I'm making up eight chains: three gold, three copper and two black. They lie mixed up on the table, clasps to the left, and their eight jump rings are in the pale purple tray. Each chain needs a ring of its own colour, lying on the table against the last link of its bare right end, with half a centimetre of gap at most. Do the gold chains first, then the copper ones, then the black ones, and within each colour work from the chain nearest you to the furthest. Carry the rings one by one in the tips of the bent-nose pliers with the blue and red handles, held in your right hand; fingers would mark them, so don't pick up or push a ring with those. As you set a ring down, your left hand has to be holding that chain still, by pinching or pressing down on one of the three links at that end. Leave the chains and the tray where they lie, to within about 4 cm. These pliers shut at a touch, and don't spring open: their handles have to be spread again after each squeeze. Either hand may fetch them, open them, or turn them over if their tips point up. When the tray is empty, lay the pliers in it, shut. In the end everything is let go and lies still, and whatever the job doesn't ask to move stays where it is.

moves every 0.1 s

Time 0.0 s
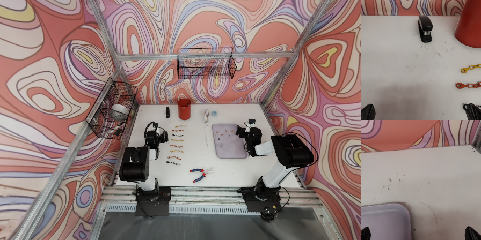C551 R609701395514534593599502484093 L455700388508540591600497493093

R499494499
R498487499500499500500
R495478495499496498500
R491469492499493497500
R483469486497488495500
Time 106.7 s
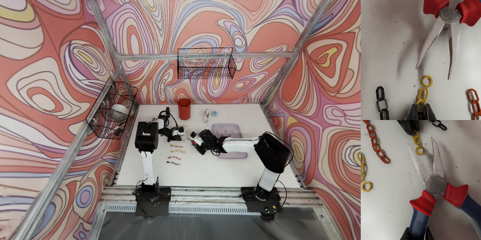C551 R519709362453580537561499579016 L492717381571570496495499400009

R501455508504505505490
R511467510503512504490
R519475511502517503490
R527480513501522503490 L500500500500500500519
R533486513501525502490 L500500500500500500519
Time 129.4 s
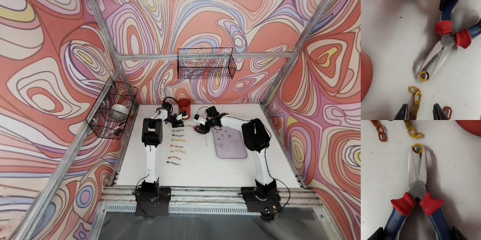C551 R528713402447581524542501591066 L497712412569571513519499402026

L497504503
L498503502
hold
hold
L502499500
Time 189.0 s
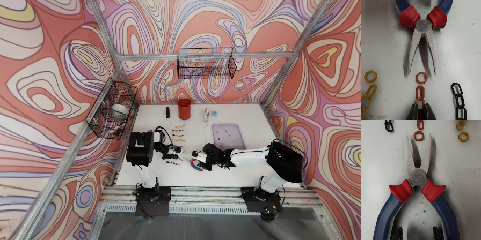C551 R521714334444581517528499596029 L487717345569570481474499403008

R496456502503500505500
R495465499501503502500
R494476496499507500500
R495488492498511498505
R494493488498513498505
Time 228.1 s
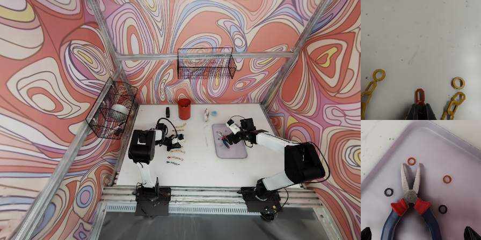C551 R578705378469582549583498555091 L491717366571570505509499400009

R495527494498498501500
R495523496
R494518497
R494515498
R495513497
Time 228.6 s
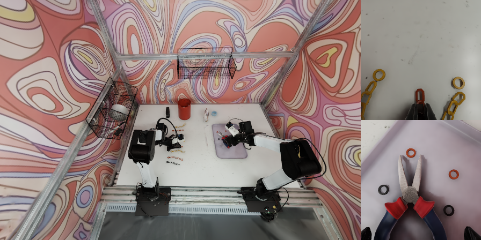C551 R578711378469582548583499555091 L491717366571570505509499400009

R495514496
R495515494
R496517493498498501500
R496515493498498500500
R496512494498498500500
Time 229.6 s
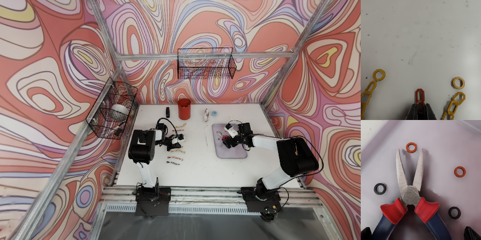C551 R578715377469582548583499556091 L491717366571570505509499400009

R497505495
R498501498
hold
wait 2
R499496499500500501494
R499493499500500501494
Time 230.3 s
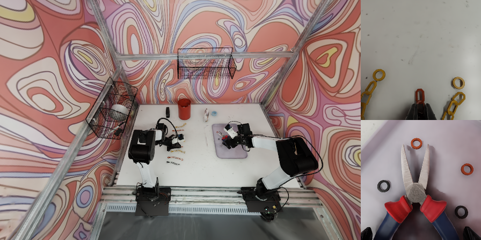C551 R577716376468583547582500557089 L491717366571570505509499400009

R499493499500500500489
R499493499500500500489
R500493500500500500491
R500493500
R500492501
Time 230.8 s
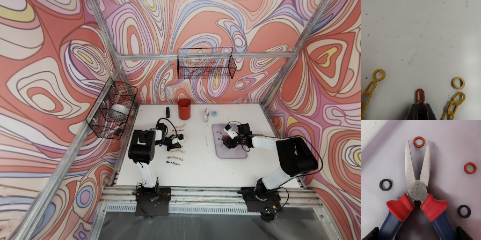C551 R577716376468583546582500557074 L491717366571570505509499400009

R501492501
R500492502
R500493503
R500495503
R500498502
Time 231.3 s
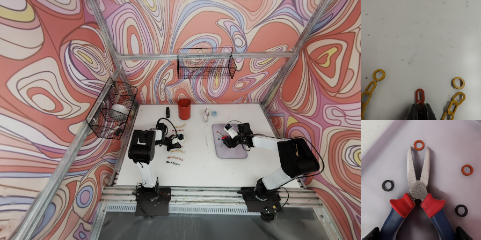C551 R577714376468583546582500557074 L491717366571570505509499400009

R500499501501500500494
R500500501501500500494
R500499501501500500489
R501500501501500500489
R501500501501500500489
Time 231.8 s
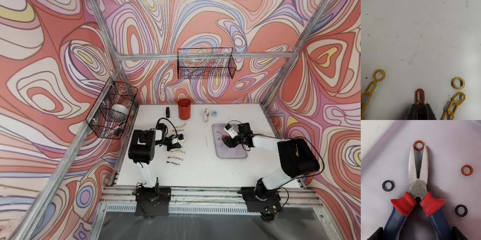C551 R577714376468583546582500557066 L491717366571570505509499400009

R500500501501500500494
R500496501501500500494
R500492501501500500494
R500482501501500500504
R500473502
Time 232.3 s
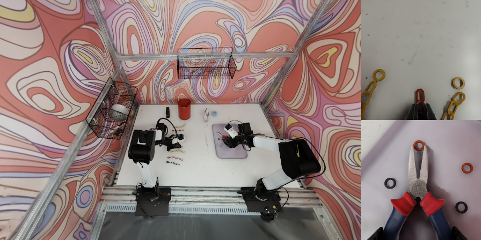C551 R577712375468583545582501557066 L491717366571570505509499400009

R500475504
R500483504
R500495501
hold
R500498501
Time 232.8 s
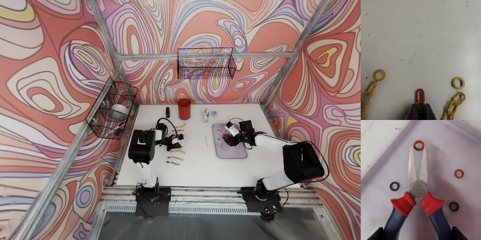C551 R577708375468583546582500557066 L491717366571570505509499400009

R500497503
R500497503
R500497503
R500498502
R500499502
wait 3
R498494501
R496488500500499500500
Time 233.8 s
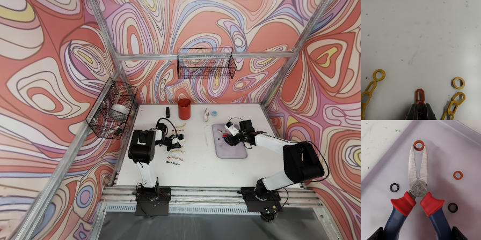C551 R577707376468582546582500557066 L491717366571570505509499400009

R488482498500495500500
R480480493500491500500
R468485488499486500500
R461491483498483500500
R468497484497486501500
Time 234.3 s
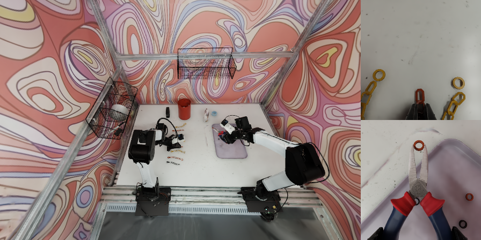C551 R567699375462581544573497568066 L491717366571570505509499400009

R467502484496484501500
R465505484496483501500
R467506486496484501500
R463508484496483501500
R461508484496482500500
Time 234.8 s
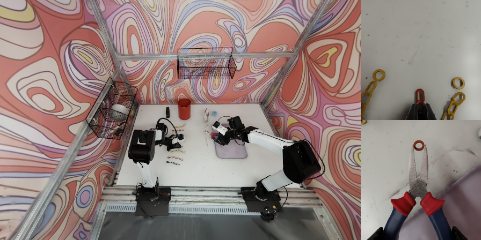C551 R554698372454581536559497581066 L491717366571570505509499400008

R466507486496484500500
R463508485496483501500
R463509484496482501500
R467510484496484501500
R465514483496482500500
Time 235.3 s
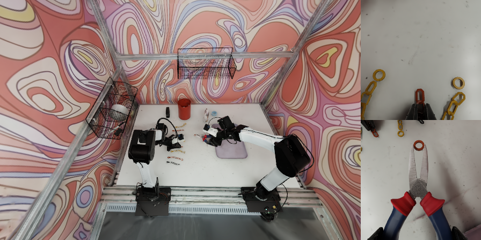C551 R539699369447581526540497591066 L491717366571570505509499400008

R465518483496482500500
R468518485496484500500
R471521484496485501500
R477521487497488501500
R478520490497489502500
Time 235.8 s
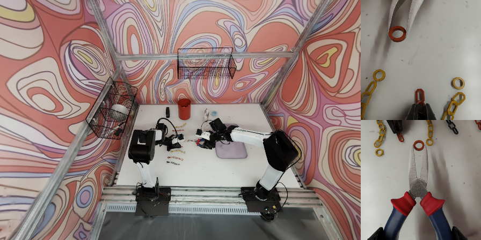C551 R529705365445582515524498597066 L491717366571570505509499400008

R483515492498492502500
R486514493498493502500
R489513494498494502500
R489515494497495502500
R491516493497495501500
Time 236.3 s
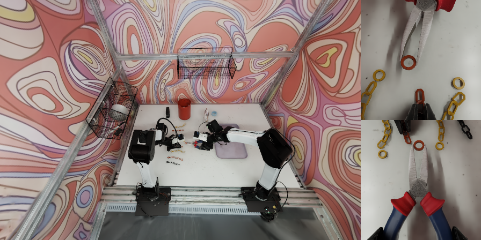C551 R525709364444582513518498598066 L491717366571570505509499400008

R491514493497496502500
R492514493497496502500
R493515493497497502500
R495515492496497501500
R497514491496497501500
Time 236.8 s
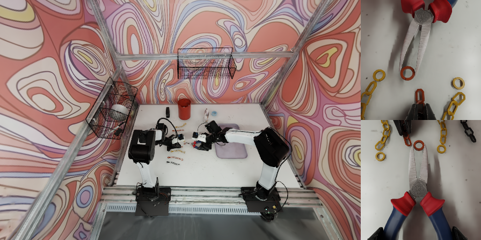C551 R524710365443581513517497598066 L491717366572570505509499400008

R498512490496497500500
R498512490495498500500
R499512490495498500500
R499512490495498500500
R500511491496498500500
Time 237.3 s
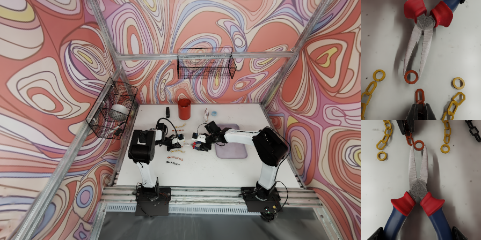C551 R523712364442581511516498599066 L491717366572570505509499400008

R500508492497499500500
R501505495
R501502497
hold
hold
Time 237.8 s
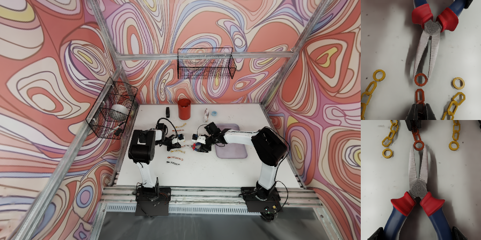C551 R523713363442581508514500599066 L491717366572570505509499400008

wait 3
R499502501
R499504500
R499505501
R499505500
R499504500
R499502500
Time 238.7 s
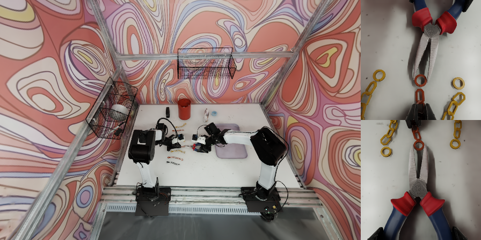C551 R523715363442581508514500599066 L491717366572570505509499400008

hold
hold
hold
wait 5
R501500501500500500507
hold
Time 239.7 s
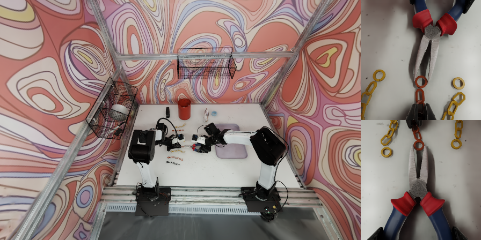C551 R523715362442581508515500599066 L491717366572570505509499400008

R500500500500500500514
R500500501
hold
R502501499499500499496
R502500499499500499504
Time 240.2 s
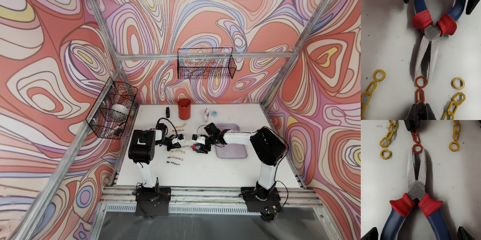C551 R522715363441580509515500599078 L491717366572570505509499400008

R501499499
R500484501503500502500
R498470503506500505500
R498460504506500504500
R498453503505500504500
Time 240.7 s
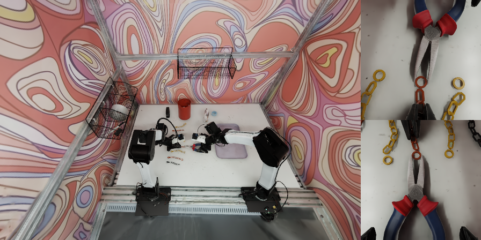C551 R522709363439579511515497599082 L491717366572570505509499400008

R504464500501500500496
R510478497498500497500
R517492493495501494489
R520498491495501493489
R516498495497500495489
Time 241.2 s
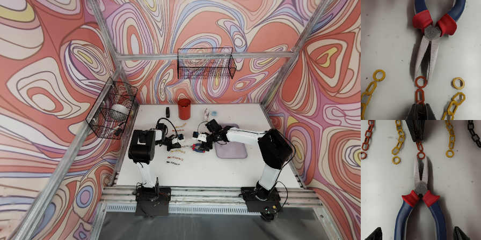C551 R524706361443582507515502599068 L491717366572570505509499400008

R511496500500500497489
R507496502502500499489
R505498502502500500489
R505502502503500500489
R505506502503500500489
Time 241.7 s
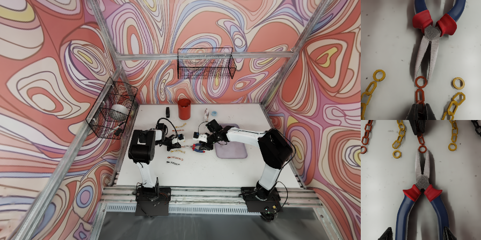C551 R525707361444582506515503599048 L491717366572570505509499400008

R505512502502500500489
R504514504502500500489
R503516504502500500489
R504516504502500499489
R504513503502500499489
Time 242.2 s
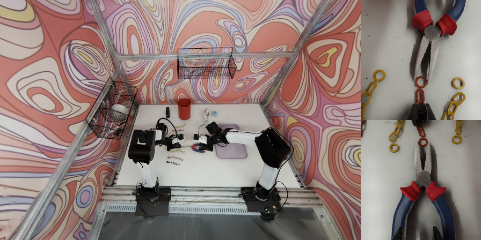C551 R525712361443582507515502599027 L491717366572570505509499400008

R503510503502500499489
R504511503502500499489
R505513502501500499489
R505514502501500499491
R505511502501500499493
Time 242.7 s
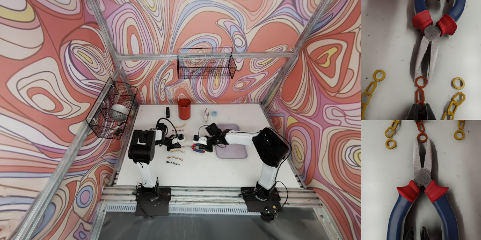C551 R525715361443582507515502599007 L491717366572570505509499400008

R504507503501500499495
R504505503501500499495
R505504502
R505504502
R505504502
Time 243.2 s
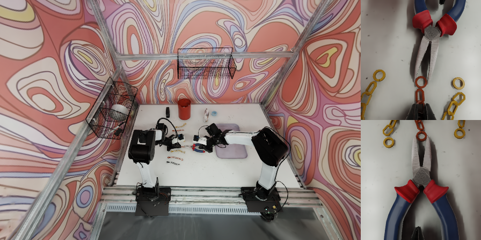C551 R525715361443582508515501599000 L491717366572570505509499400008

R504503502
R503503500501500499504
R502502500
R502502500
hold
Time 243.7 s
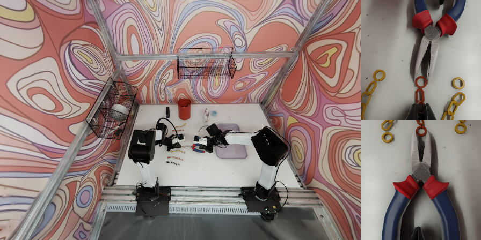C551 R526716361443582507515501599000 L491717366572570505509499400008

hold
hold
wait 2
R501499501
R501499502
R501499502
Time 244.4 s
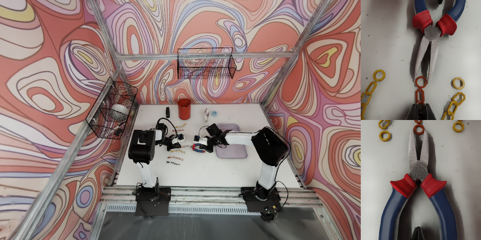C551 R527717362444582508515500599000 L491717366572570505509499400008

hold
hold
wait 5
R499499500500500500540
R499499500500500500540
R499499500500500500529
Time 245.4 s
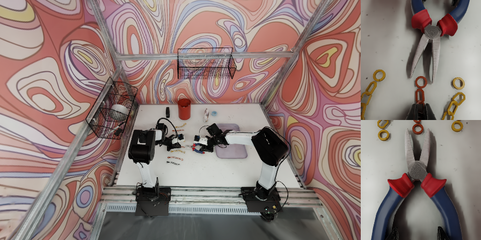C551 R527717362444582509515500599040 L491717366572570505509499400008

R499499500500500500507
hold
hold
hold
R499499500500500500494
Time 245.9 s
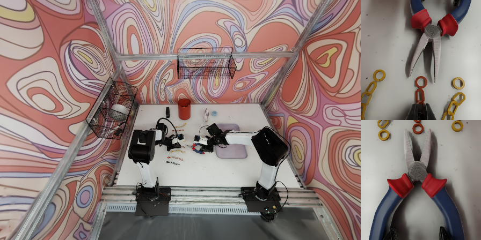C551 R527716362444582508515500599042 L491717366572570505509499400008

R499499501500500500494
R498485503503500503489
R497471505506500505490
R497461504506500505493
R497452503506500504500
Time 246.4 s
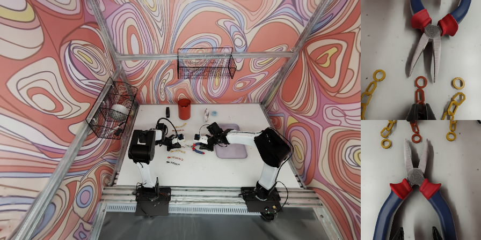C551 R526711363442581511515498599028 L491717366572570505509499400008

R495461499503503503500
R495476494500507501500
R496491488497511499507
R494497484496514498507
R494498483496516499509
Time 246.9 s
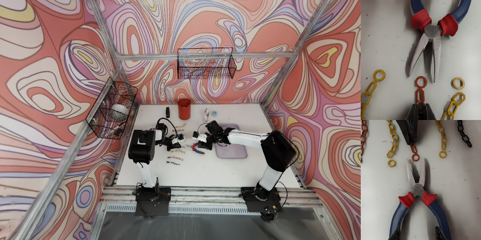C551 R523704362443580515522497598034 L491717366572570505509499400008

R495498485497518499505
R493498486498522499507
R491498487499525500505
R494498492500520501500
R498499500501514502500
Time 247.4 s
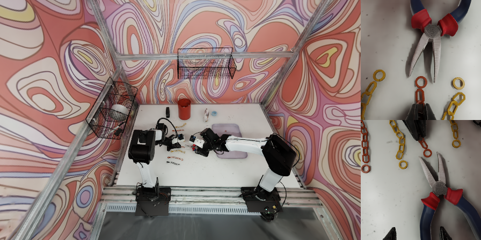C551 R520707353451584521541501591043 L491717366572570505509499400008

R503502508503507503500
R504507508503502503500
R504512506502500502500
R502515505
R500516502
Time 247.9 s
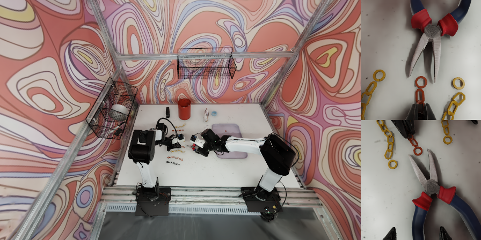C551 R521709355451584524545500590043 L491717366572570505509499400008

R500516500
R500511500
R499509501
R499510500
R500512500
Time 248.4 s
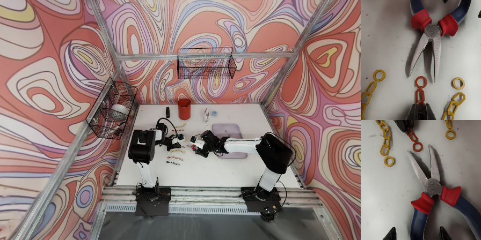C551 R521713355451583525544500590043 L491717366572570505509499400008

R501514499
R500510499
R500507499
R500504500
R500504499
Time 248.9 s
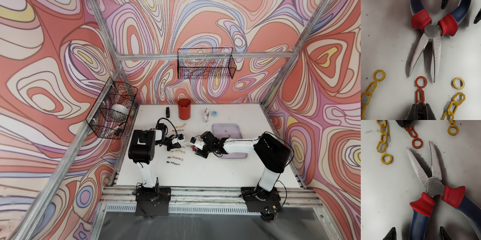C551 R520715356450583525544500590043 L491717366572570505509499400008

R501504499
R501504499
R501504499
R500502500
hold
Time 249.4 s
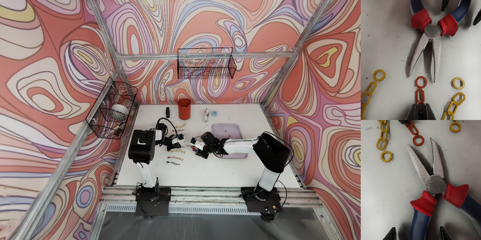C551 R521716355450583525544500590043 L491717366572570505509499400008

hold
hold
hold
hold
R501501499500500500492
R501501499500500500492
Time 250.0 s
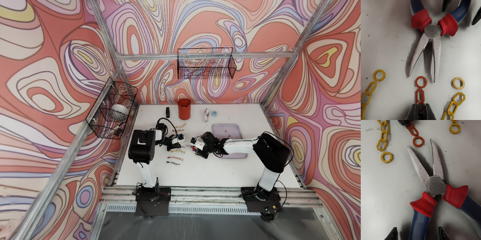C551 R521716355449583525544500590038 L491717366572570505509499400008

R501500500500500500484
R499499500500500500484
R499498501500500500484
R499498500501500500486
R499498501501500501488
